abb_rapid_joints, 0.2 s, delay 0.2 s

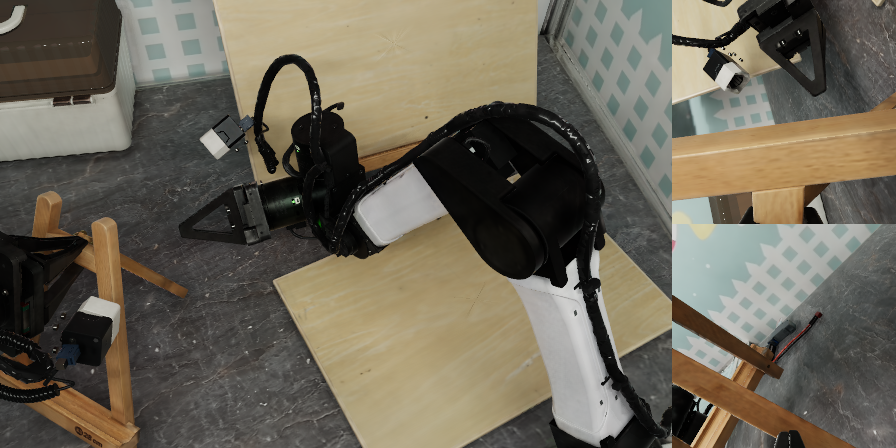R joints 31 124 64 52 -63 41, 343 78 125, -7 99 -9, 67 -2 -74, 0. L joints -14 44 43 -29 26 103, 250 176 234, 66 -59 -47, -37 29 -88, 18. Camera -118 -2 728, 58 -12 -81, -20 -98 0
T_ROB_R: MoveAbsJ [31.3,124.4,64.2,52.1,-62.6,41.0], vmax, fine, tool0;
T_ROB_R: g_MoveTo 0.0;
T_ROB_L: MoveAbsJ [-14.0,44.1,42.7,-28.6,25.5,103.5], vmax, fine, tool0;
T_ROB_L: g_MoveTo 18.3;

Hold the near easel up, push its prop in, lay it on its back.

T_ROB_L: MoveAbsJ [-13.6,44.1,47.2,-30.5,28.0,104.9], vmax, fine, tool0;
T_ROB_L: g_MoveTo 0.0;
